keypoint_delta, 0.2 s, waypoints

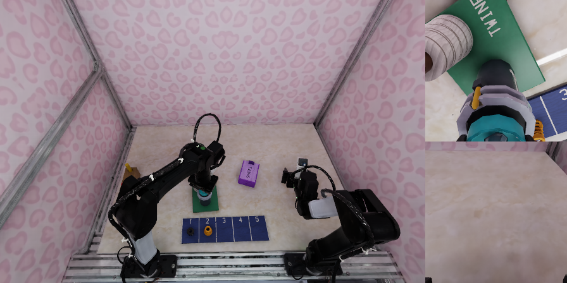R 384 804 486, 19 38 90, 98 -10 -16, 92. L -42 750 369, 0 100 -1, 90 -1 -43, 42. Camera 884, -1 77 64, 100 1 0

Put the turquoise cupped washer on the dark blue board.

R500500500 L501465495493500503503500497
